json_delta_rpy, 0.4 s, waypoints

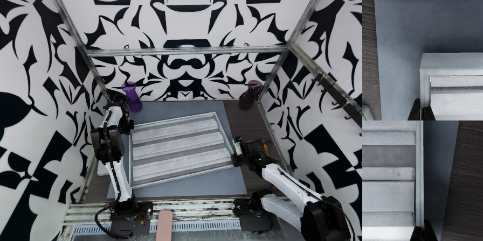R 245 -250 56, 51 7 -86, 17 -99 2, 2. L 419 380 60, -1 0 -100, 17 -98 0, 2. Camera -101 72 880, 60 -2 -80, -3 -100 0

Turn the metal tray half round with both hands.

{"right": {"position": {"x": 161.1, "y": -58.1, "z": 6.5}, "rotation": {"roll": 1.5, "pitch": -2.6, "yaw": 23.4}, "grip": 0.00}, "left": {"position": {"x": -91.7, "y": -43.7, "z": 2.9}, "rotation": {"roll": 0.4, "pitch": 0.0, "yaw": 22.3}, "grip": 0.00}}
